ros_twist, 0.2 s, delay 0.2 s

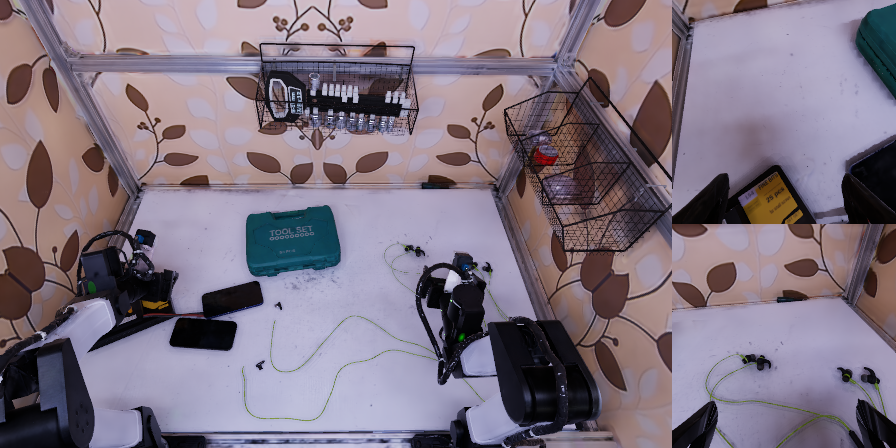R 358 -315 112, 96 -11 -26, -12 -99 -3, 93. L 356 363 116, 74 -5 -67, -16 -98 -9, 78. Camera -145 -45 895, 64 -1 -77, -1 -100 1

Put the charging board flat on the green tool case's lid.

right_twist: {linear: {x: 0.000, y: 0.000, z: 0.000}, angular: {x: 0.00, y: 0.00, z: 0.00}}
right_gripper: {position: 0.093}
left_twist: {linear: {x: -0.070, y: 0.143, z: -0.005}, angular: {x: 0.33, y: 0.61, z: -0.99}}
left_gripper: {position: 0.077}
